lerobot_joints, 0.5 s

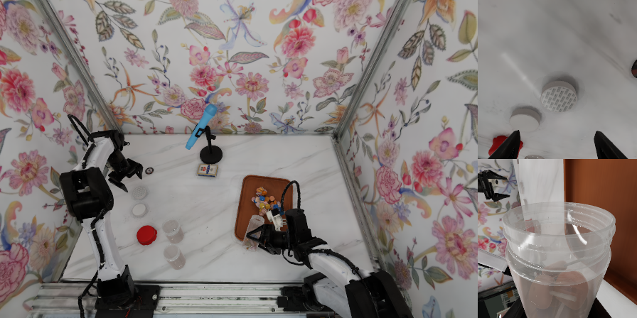R joints 18 61 12 4 -48 53, 176 -111 71, 21 86 -46, -12 -45 -89, 54. L joints 13 130 114 -81 5 -46, 405 385 79, -8 -10 -99, 86 -50 -2, 74. Camera -130 -66 898, 63 1 -78, 1 -100 -1
{"right_j1.pos": 18.5, "right_j2.pos": 60.9, "right_j3.pos": 11.5, "right_j4.pos": 4.3, "right_j5.pos": -48.4, "right_j6.pos": 53.3, "right_grip.pos": 58, "left_j1.pos": 13.1, "left_j2.pos": 129.5, "left_j3.pos": 113.9, "left_j4.pos": -80.8, "left_j5.pos": 5.5, "left_j6.pos": -46.5, "left_grip.pos": 79}

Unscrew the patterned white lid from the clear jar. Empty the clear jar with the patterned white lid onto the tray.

{"right_j1.pos": 19.3, "right_j2.pos": 66.5, "right_j3.pos": 14.2, "right_j4.pos": 10.9, "right_j5.pos": -48.4, "right_j6.pos": 76.0, "right_grip.pos": 46, "left_j1.pos": 13.1, "left_j2.pos": 127.6, "left_j3.pos": 114.5, "left_j4.pos": -82.8, "left_j5.pos": 5.3, "left_j6.pos": -46.5, "left_grip.pos": 80}
